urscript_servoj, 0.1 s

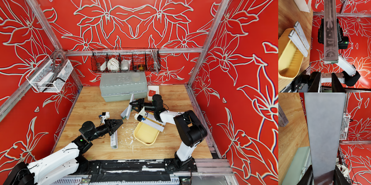R joints 24 97 46 46 -56 -90, 328 -6 218, 18 98 -4, 7 3 100, 32. L joints -36 50 14 32 27 -90, 203 58 216, 45 -89 -7, 6 -5 100, 16. Camera -134 -63 859, 67 0 -74, -3 -100 -3
servoj([0.4212, 1.6913, 0.8014, 0.8061, -0.9722, -1.5694]) # right
rq_move(165) # right
servoj([-0.6296, 0.8716, 0.2490, 0.5584, 0.4796, -1.5743]) # left
rq_move(211) # left

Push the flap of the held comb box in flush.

servoj([0.4222, 1.6940, 0.8033, 0.8648, -0.9795, -1.5690]) # right
rq_move(185) # right
servoj([-0.6358, 0.8650, 0.2657, 0.6086, 0.4891, -1.5824]) # left
rq_move(213) # left
